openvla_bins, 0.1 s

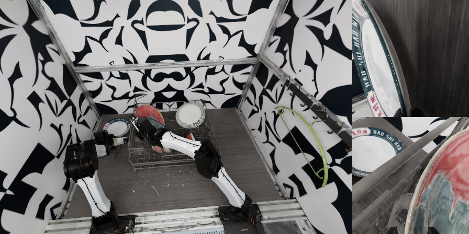R -213 62 883, -49 -18 85, 70 -67 25, 22. L -428 145 1022, -6 -19 98, 5 98 19, 4. Camera 862, -1 -69 -73

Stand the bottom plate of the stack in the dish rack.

128 128 128 128 129 128 37 128 128 128 128 128 128 0
